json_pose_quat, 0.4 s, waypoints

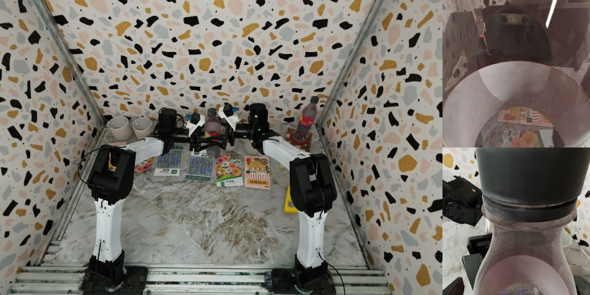R 461 6 249, 16 98 -15, 99 -17 -2, 95. L 463 5 204, 6 -99 -12, -100 -6 2, 61. Camera -138 -24 875, 63 -1 -77, 1 -100 2
{"right": {"position": [0.461, 0.006, 0.249], "rotation": [0.426, -0.582, -0.485, -0.494], "gripper": 0.095}, "left": {"position": [0.463, 0.005, 0.204], "rotation": [0.461, 0.547, -0.509, 0.479], "gripper": 0.061}}

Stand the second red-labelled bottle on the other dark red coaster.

{"right": {"position": [0.465, 0.004, 0.249], "rotation": [0.421, -0.586, -0.481, -0.498]}, "left": {"gripper": 0.038}}
